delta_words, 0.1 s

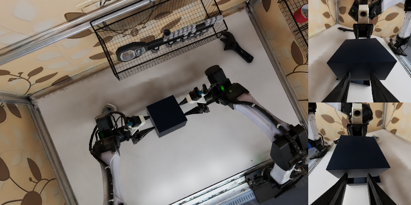R 125 858 25, -86 30 -42, -34 29 89, 41. L -17 852 -35, 89 32 34, 43 -27 -86, 41. Camera 976, 0 100 6, 100 0 0

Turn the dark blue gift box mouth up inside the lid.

R left 1 up 12 near 7 tipnear 14 close 1 L right 11 up 8 near 2 tipnear 10 ccw 1 tipright 12 close 2
